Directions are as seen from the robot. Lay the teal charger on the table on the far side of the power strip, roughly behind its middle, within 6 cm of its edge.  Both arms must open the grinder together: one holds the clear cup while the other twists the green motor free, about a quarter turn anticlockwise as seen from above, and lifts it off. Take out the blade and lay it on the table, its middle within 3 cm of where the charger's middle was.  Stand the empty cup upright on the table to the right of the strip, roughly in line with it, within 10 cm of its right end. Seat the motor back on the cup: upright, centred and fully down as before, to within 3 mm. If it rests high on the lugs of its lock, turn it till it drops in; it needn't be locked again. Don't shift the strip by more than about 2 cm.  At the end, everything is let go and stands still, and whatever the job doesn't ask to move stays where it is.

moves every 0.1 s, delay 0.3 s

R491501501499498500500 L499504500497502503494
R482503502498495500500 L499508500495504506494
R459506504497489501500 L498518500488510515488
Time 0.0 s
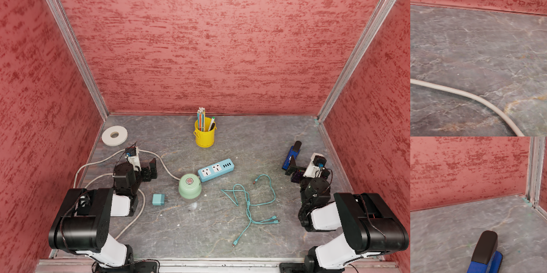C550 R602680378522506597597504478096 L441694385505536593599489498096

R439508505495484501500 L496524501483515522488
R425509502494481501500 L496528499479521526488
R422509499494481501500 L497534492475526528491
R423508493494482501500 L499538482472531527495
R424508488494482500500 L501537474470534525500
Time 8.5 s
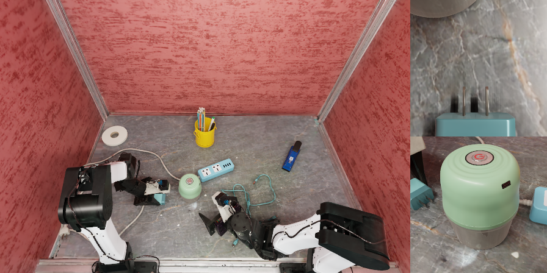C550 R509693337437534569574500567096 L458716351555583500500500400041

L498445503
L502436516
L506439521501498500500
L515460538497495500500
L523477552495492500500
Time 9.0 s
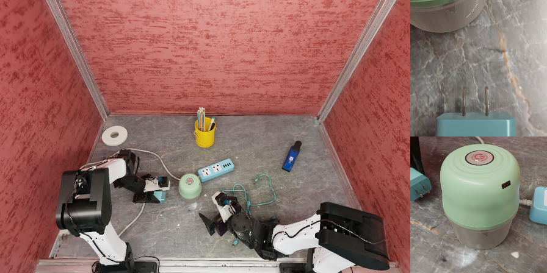C550 R509693337437534569574500567096 L458705354555583501499502400041

L534491563495490499500
L540497566496488500500
L551496562498487500500
L559493561501486500500
L566494557502485501500
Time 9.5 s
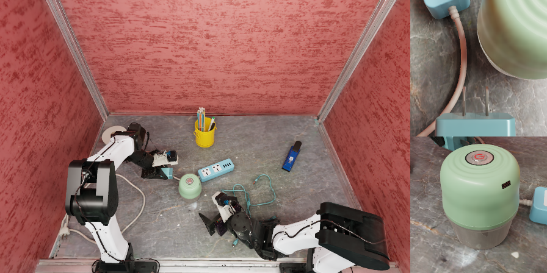C550 R509693337437534569574500567096 L470696374555583501504499400041

L569495555502484501500
L559502550502485501500
L548508546502485501500
L527519534502488501500
L511526527503490501500
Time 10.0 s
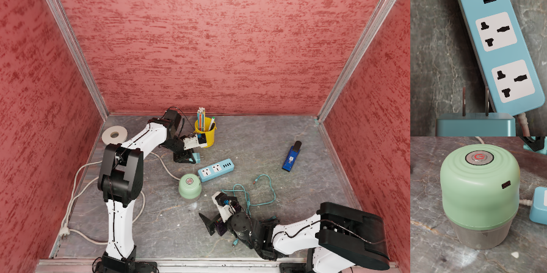C550 R509693337437534569574500567096 L499697391555583505514497401041

L501530521505493501500
L499533518506495501500
L499530516506497501500
L499524516506498501500
L499515516506498500500
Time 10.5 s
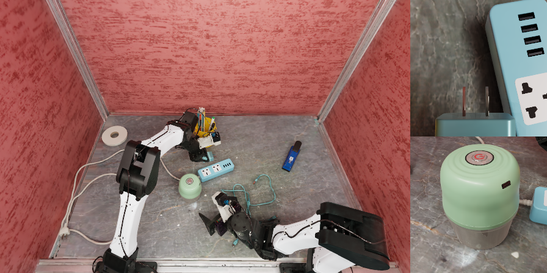C550 R509693337437534569574500567096 L506708396554584507522494403041

L499510515506498500500
L498507514506498500500
L498506512505499500500
L498504512505499501500
L498503511504499501500
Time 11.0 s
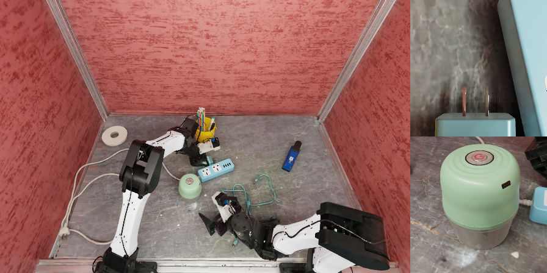C550 R509693337437534569574500567096 L506716397554584508523495403041

L498503510504499501500
L497503510504499501500
L497503510504499501500
L497503509503499501500
L498503509503499501500
L498503509503499501500
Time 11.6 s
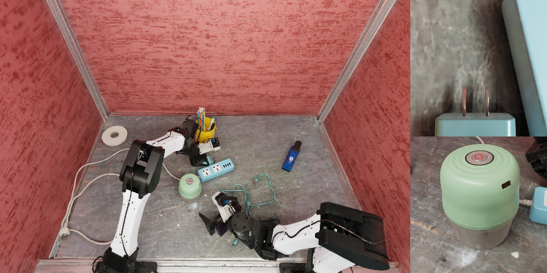C550 R509693337437534569574500567096 L507716397554584509523496403041

L498503509503499501500
L498503509503499501500
L497503509503499501500
L498503508503499501500
L498502508503499501500
L497503507
L497503506
L497503505
L497503505
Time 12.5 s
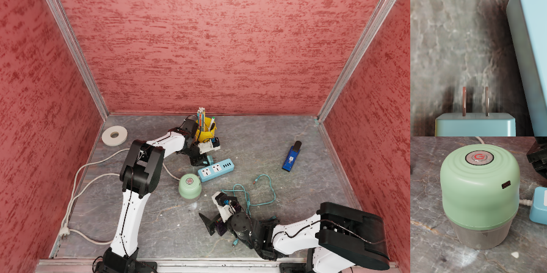C550 R509693337437534569574500567096 L507716398554583511523497403041

L497503504
L497503504
L497503504
L497503504
L497503504
L497503504
L497503503
L497502503
L497502502
L497502501
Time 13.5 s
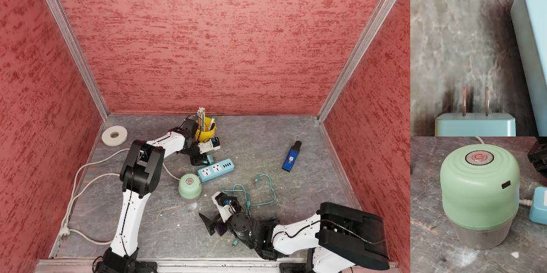C550 R509693337437534569574500567096 L507716399554583512523499403041

L497502501
R499503502 L499501500499500501514
R496505505501500500500 L500499499499500500512
R490511511502500502500 L500499499499500500508
R484511517504500504500 L501495500
R480511522505499506500 L501489499
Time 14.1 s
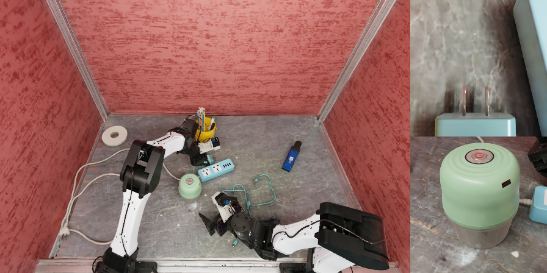C550 R509695337437535569574499567096 L507717399554584512523498403052

R477507525507499508500 L501483499
R475503525507498510500 L501466499500500499540
R475502524508498510500 L500450500500500499540
R478498521508498509500 L498433488498496500524
R481497519507498508500 L495422475495492501500
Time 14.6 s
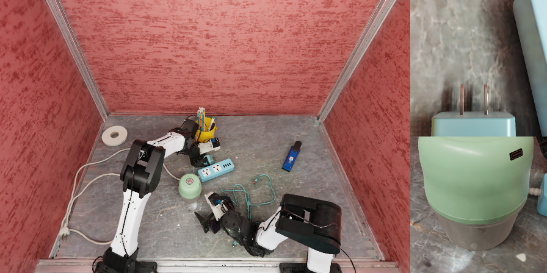C550 R503706344438534571575498566096 L506717399553584510523497403071

R483496517507498508500 L493426464489481505500
R484497517506498507500 L493439459483472508500
R485499516506498505500 L491458453479465511500
R487499515505498504500 L487470449476461513500
R489498513504499503500 L480471449478457515500
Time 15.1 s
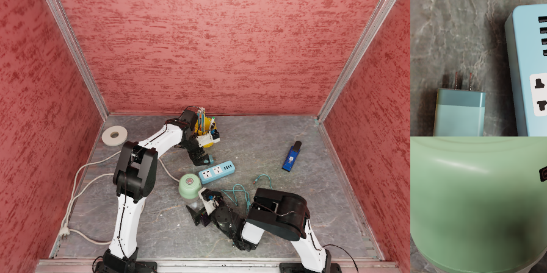C550 R495709352435525572574500567096 L505697393549587511537491407094

R492499511503499502500 L476467449480454516500
R494500509 L472464449484453516500
R496501508 L469464448487452517500
R498501506 L466466449490453517500
R499501504 L465467452492455517500
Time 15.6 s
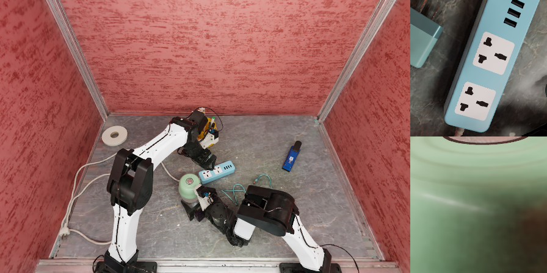C550 R490710356434520573574501567096 L502690376528596505577481439094

R500502503 L467470458495461515500
R501503502 L469473464497466514500
R502503502 L473478472499474511500
R502503502 L478481478500481509500
R502503502 L482484484501488506500
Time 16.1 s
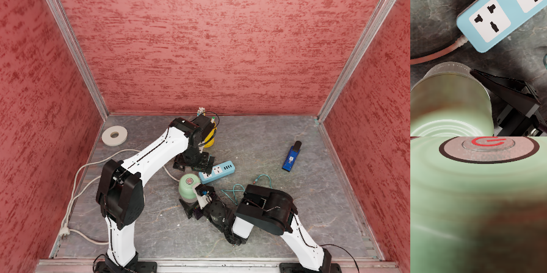C550 R489709357434519573574501567096 L494681362508600504598492484094

R502503502 L486486487501493504500
R502503502500499499494 L489486489501496503500
R502502502500499499494 L490486490502498502500
R501500501501499500488 L491486491
R500500500501499500488 L491486491
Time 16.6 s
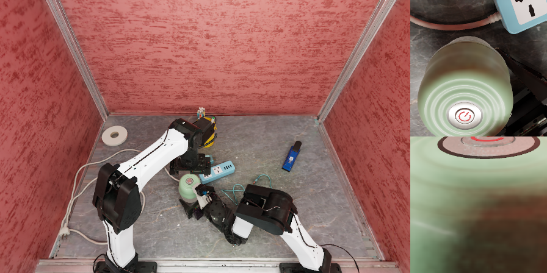C550 R489710357434519573574500567094 L491680359501600503600499500094

R500500500500499500488 L492486491
R500500499500499500488 L492486492
R500500499500500500494 L492485492
R500500500500500500494 L493485492
R500499500500500500494 L493485492
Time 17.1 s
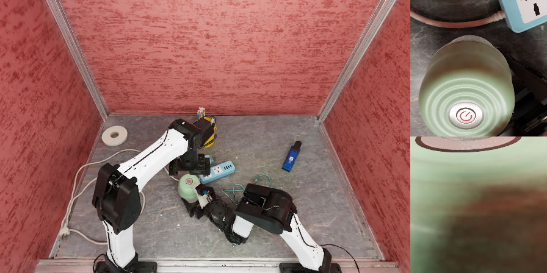C550 R490710358434519573574500567083 L491680358501600503600499501094

R500498499500499500504 L493485492
R500498499 L492485492
R500498499 L492485492
R500498500 L493487493
R500498500 L494491494
L494494494
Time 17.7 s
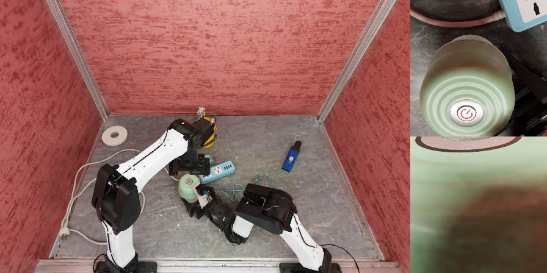C550 R490710358434519573574500567083 L490679358501600504600499501094

R500498500 L495494494
L495493494
L495493494
L495493495
L494493495
L494493495
L495493495
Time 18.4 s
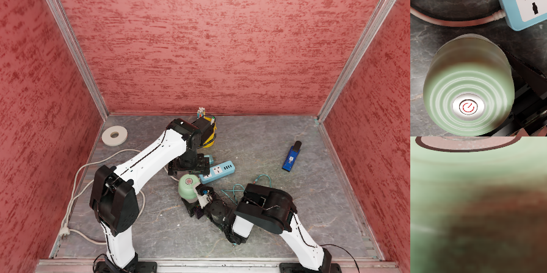C550 R489710358434519572574500568083 L490678358501600505600499501094

L495494495
L495493495
L495493495
L495493495
L495493495
L495493495
L495493496
L496494497
L498497498
hold
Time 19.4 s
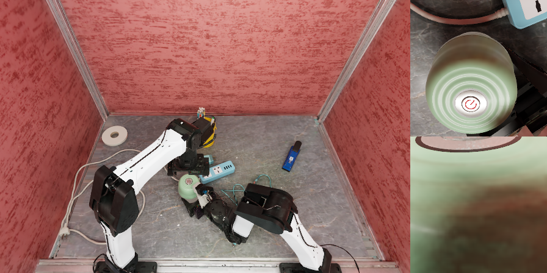C550 R489710358434520572574500568083 L489677357500600505600500501094

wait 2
L499506500496500500500
L499511501493500500500
L498526503486500500500
L499541506478500500500
L500548507476500499500
L502547503477501498500
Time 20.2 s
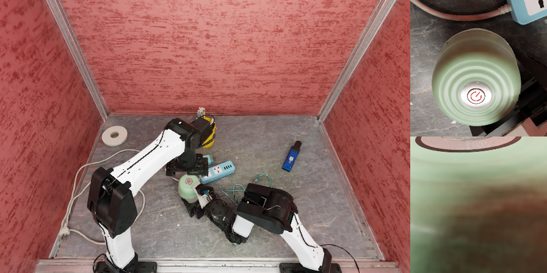C550 R490710358434520572574500568083 L489677356500600502600500501094

L503537498482502497500
L505529496486502496500
L504522497490501496500
L503520498493501497500
L502517499495500497500
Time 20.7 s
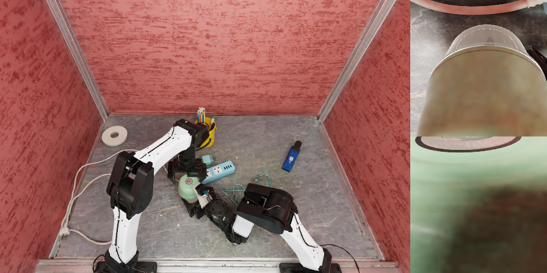C550 R489710358433520572573500568083 L487694357497598478600503501094

L502517499496500498500
L502515500496500498500
L502512500496500498500
L502511500496500499494
L501511500496500499494
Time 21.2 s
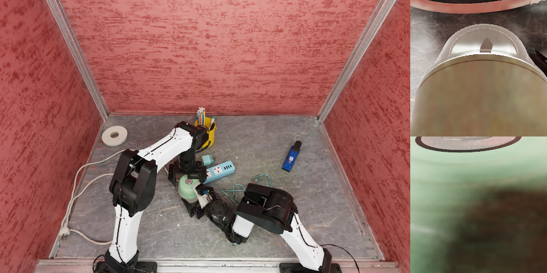C550 R489710358433520572573500568083 L488696357498597476600502501094

L501511500496500499488
L501511499496500499488
L499511499496500500488
L499511500496500500488
L499511500496500500494
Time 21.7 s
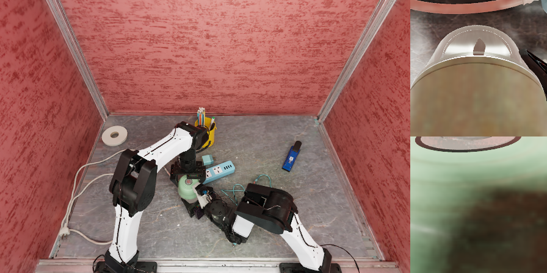C550 R489710358433520572573500568083 L489696357500597476600500501085

L499511499496500500494
L499511499496500500494
L499511500496500500504
L499511500496500500500
L499511499496500500500
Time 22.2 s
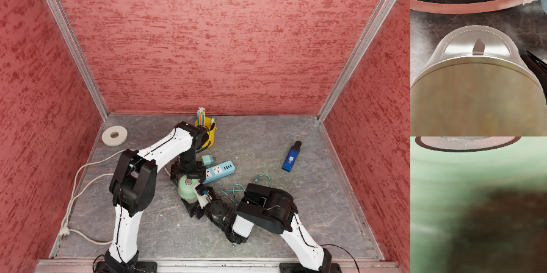C550 R489710358433520572573500568083 L489696357500597475600500501084

L499511500496500500500
L499511500496500500500
L499511500496500500500
L499511500496500500500
L499511500496500500500
L499511500496500500500
L499511500497500500500
L498511500497500501500
L499505500498496501500
L500500500500492500500
L500500500500481500500
L500500501500470500500
L500500501500461500500
L500500501500456500500
L501500501500453500500
L501500501499452500500
L501500501499452500500
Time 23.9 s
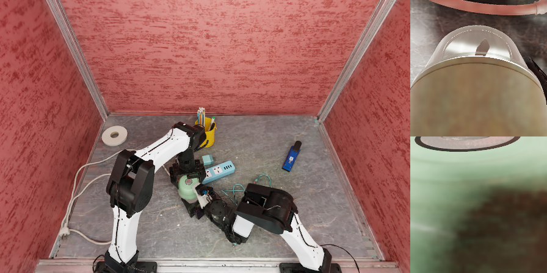C550 R489710358433520572573500568083 L489696357507597477596500529084

L501500501499452500500
L501500501499453501500
L501500501499453501500
L500500501499455500500
L500500501499457500500
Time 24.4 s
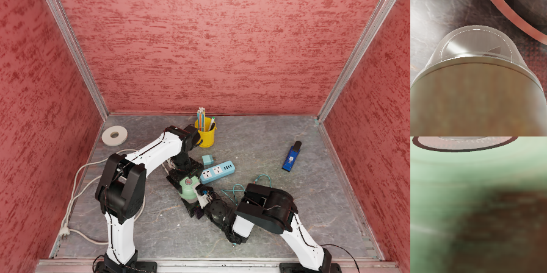C550 R489710358433520572573500568083 L489696357519597484567500575084

L500500501499462500500
L499500501499467500500
L499500500499476501500
L499500500499482501500
L499500500500489501500
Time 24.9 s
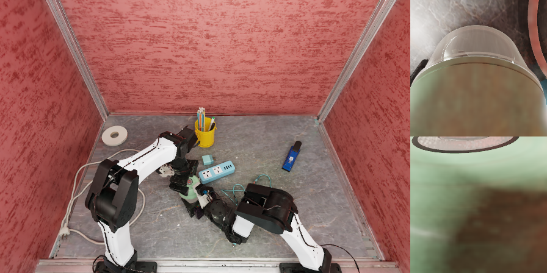C550 R490710358433520572573500568083 L490696358524597494525500597084

L498500499500493501500
L498500499501496501500
L498500499501497501500
L498500499
L498500499
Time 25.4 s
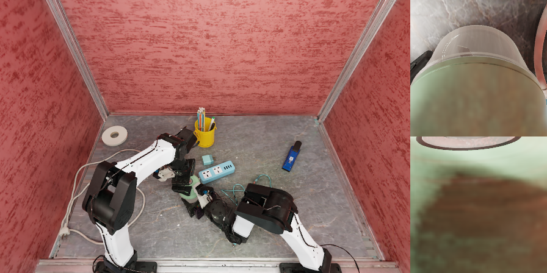C550 R490710358434520572574500568083 L490696358525597496512502599084

L498500499
L498500499
L498500499
L498500499
L498500500
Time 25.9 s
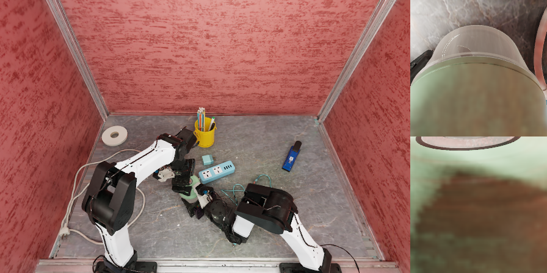C550 R490710358434520572574500568083 L490696358525597496511501599084

L498500500
L498500500
L498500500
L498500500
L498500500
L498500500
L498500500
L498500500
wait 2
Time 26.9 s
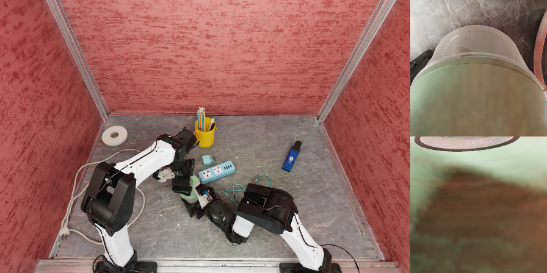C550 R490710358434520572574500568083 L490696358525597497509501600084

hold
L500498500
L500496500
L500491500
L500485500
L500480501
R502501501 L501476502
R503504500 L497470507
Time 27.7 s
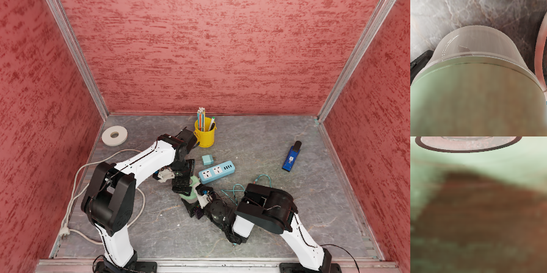C550 R489710357432519571573500569083 L489696358523597497510501600084

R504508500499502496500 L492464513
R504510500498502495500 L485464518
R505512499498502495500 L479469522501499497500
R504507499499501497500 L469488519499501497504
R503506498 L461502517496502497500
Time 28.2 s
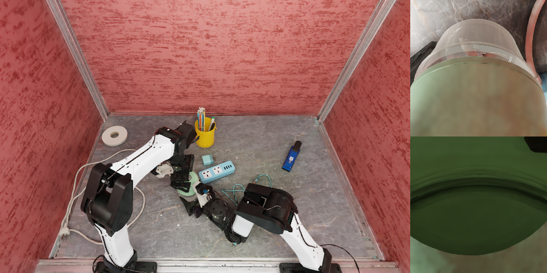C550 R488708358432517572573501568083 L487686361522598498509500600080

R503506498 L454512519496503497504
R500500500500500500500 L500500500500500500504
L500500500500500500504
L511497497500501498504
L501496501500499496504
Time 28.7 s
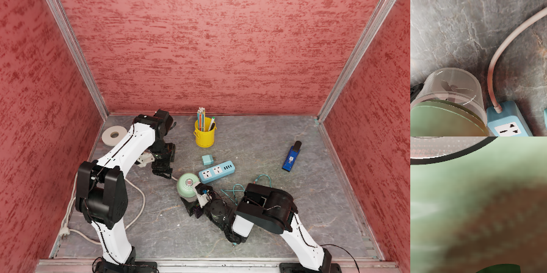C550 R489708358433517572573500568083 L468685369518598499503501600070

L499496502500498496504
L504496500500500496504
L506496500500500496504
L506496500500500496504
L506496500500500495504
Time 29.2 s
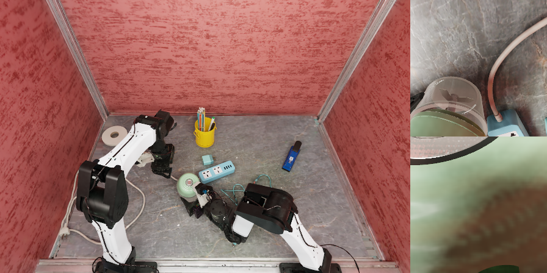C550 R489708358433517572573500568083 L470685368516599499505501600059

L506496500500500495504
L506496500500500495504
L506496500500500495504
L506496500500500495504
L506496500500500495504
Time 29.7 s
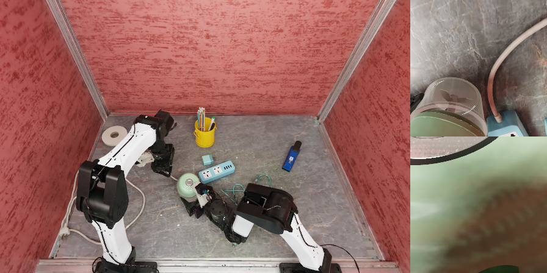C550 R489708358433517572573500568083 L470685368516599499505501600048

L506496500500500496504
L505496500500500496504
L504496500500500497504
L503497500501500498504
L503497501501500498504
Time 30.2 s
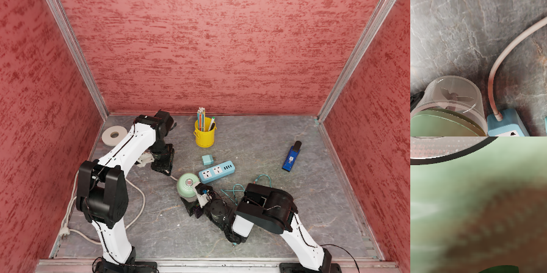C550 R489708358433517572573500568083 L471685368517598498505501600038

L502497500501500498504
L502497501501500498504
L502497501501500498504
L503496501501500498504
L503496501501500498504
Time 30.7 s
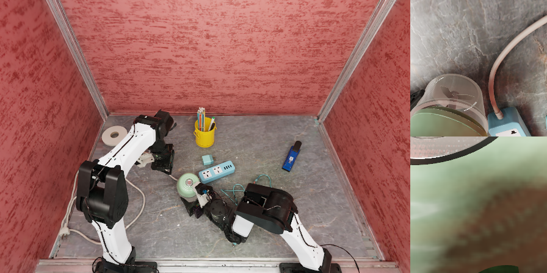C550 R489708358433517572573500568083 L471685367518598498505501600027

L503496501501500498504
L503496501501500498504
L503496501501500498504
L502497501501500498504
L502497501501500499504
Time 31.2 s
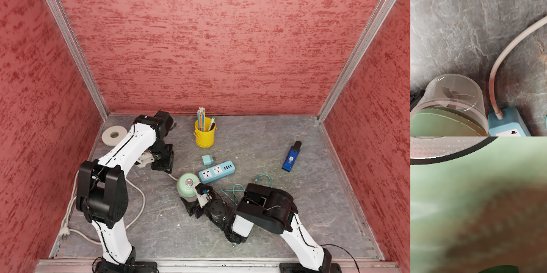C550 R489708358433517572573500568083 L471685367518598498505501600016

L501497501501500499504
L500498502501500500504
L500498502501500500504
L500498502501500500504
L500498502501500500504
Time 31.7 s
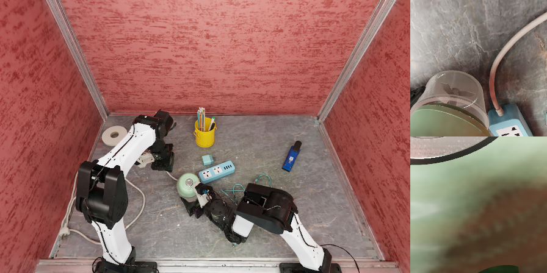C550 R489708358433517572573500568083 L471685367519598498505501600005

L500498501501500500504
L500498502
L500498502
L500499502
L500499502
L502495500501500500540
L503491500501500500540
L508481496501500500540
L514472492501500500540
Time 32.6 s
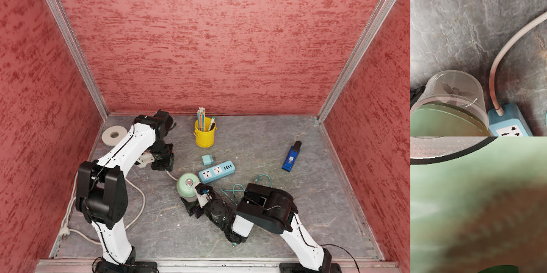C550 R489708358433517572573500568083 L471685367519598498505501600016

L520473486505510504540
L525478480508521508528
L527486477511529512513
L526491478513533514505
L521495483514531514500
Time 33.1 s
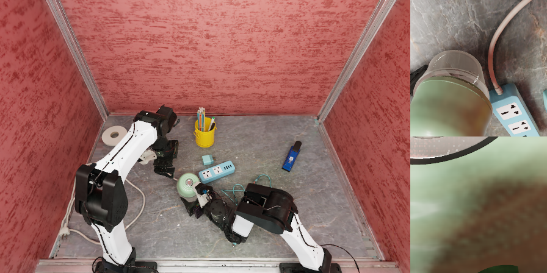C550 R489708358433517572573500568083 L478676364519598501513496599090

L517499485513529514500
L511501493511521512500
L507502499510516509500
L502502504507509506500
L499503505505505505500
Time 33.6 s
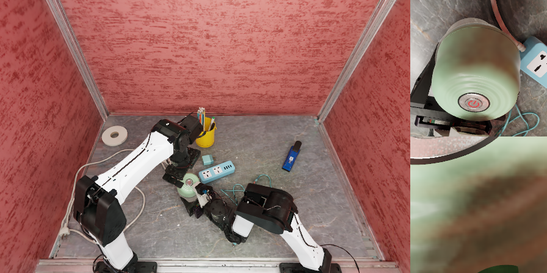C550 R489708358433517572573500568083 L489673354509599510551487585094

L499502506504502503500
L500502506504502503500
L500502506503501502500
L500502506503501502500
L500502505503501502500
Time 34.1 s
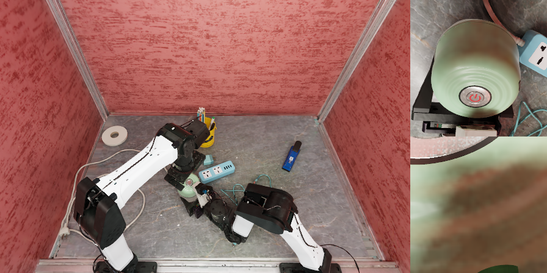C550 R489708358433517572573500568083 L489673354506599513557486581094

L501502505503501502500
L501502505503501502500
L500502505503501502500
L500502505503501502500
L500502505503501502500
L500502505503501501500
L500502505503501501500
L500502504
L500502503
L500502503
L500501503
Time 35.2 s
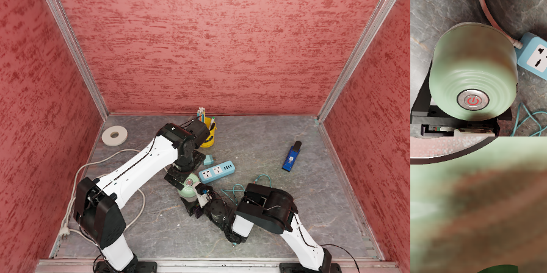C550 R489708358433517572573500568083 L489673354505599514558486580094

L500501502
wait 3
L500507501
L501512501
L501526500500501499500
L503537500500501498500
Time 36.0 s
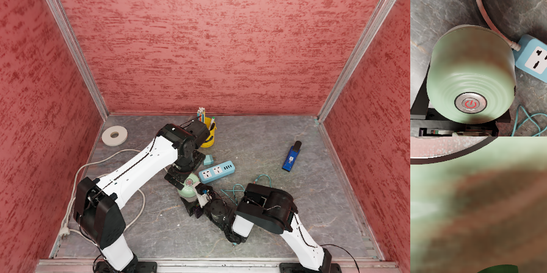C550 R489708358433517572573500568083 L489674355505599515558485580094

L503542503500501496500
L506539508500501494500
L508531513501502492500
R500497500 L506529514500501493500
R499494501 L504525511499501495500
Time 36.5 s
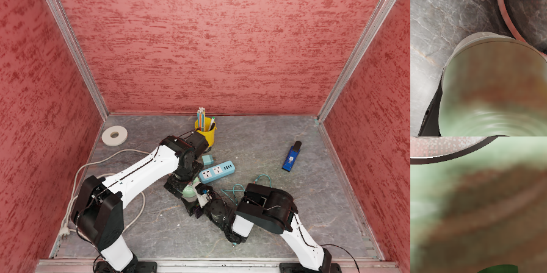C550 R489709358433519572573500568083 L487688353504599513559488580094

R499494501 L503523506497501497500
R500496501 L502519503496501498500
R500498501 L502516502497500499500
L502512501497500499500
L502511500497500499500
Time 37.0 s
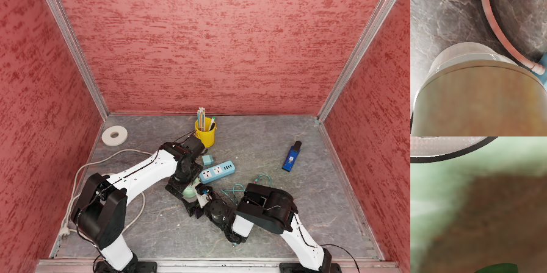C550 R489709358433518572573501568083 L488694356510598515559482579095

L502510500496500500492
L502510499496500500492
L501510499496500500485
L500510497495500500485
L500510497495500501485
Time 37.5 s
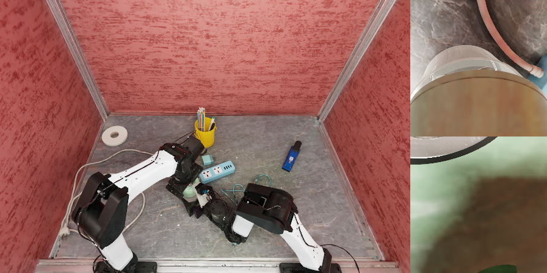C550 R489708358432517572573501568083 L488695357511598516559480578088

L500510497495500501492
L500510497495500501492
L500510497495500501492
L500510497495500501490
L500508496495500500490
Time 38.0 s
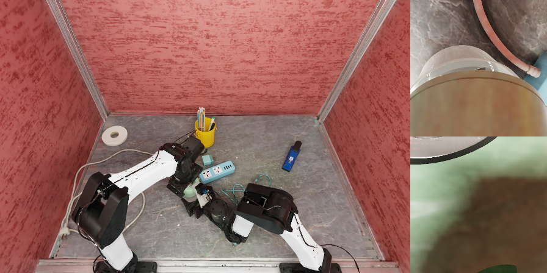C550 R489708358433517572573501568083 L488695358511598516559480578086

R500497501 L499506496496500500490
R500495501 L499504496
R500494501 L499503496
R500494501 L499503497
R500494501 L499503496
